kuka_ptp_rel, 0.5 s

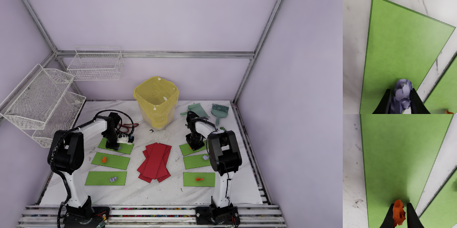R joints 13 114 77 -55 -1 74, 346 -222 20, -2 0 -100, -88 -47 2, 14. L joints -10 115 79 -56 -1 75, 351 240 17, -4 1 -100, -100 -7 4, 22. Camera -109 -81 905, 63 -1 -78, 0 -100 1

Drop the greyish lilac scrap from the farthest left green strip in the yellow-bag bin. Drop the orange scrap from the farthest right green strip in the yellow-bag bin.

R: PTP_REL {A1 -0.03, A2 -1.60, A3 4.04, A4 -5.73, A5 0.03, A6 -0.10}
R: GRIP(0.0)
L: PTP_REL {A1 -0.12, A2 -0.99, A3 5.02, A4 -6.63, A5 -0.28, A6 0.03}
L: GRIP(0.4)
